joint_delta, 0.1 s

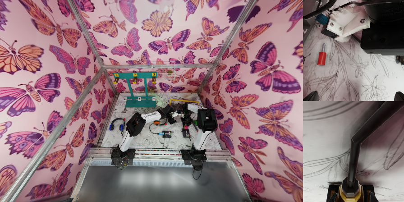R joints 4 113 73 -76 -1 4, 243 -283 29, -44 -1 -90, 0 -100 1, 33. L joints -52 125 93 -15 21 21, 305 -178 80, 12 -72 -69, -99 -16 0, 85. Camera -107 35 872, 63 3 -78, 2 -100 -2

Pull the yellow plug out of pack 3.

R502504485535491502501 L500500500500500500501
